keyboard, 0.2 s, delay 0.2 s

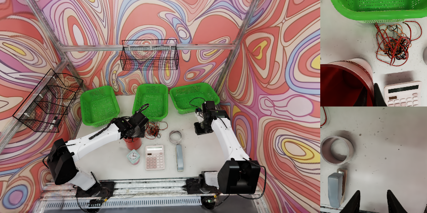R 230 713 393, -6 97 24, 98 1 19, 40. L -142 729 401, 4 89 46, 100 0 -9, 9. Camera 881, -1 77 64, 100 1 0

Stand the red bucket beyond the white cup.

R> x1 L> x9
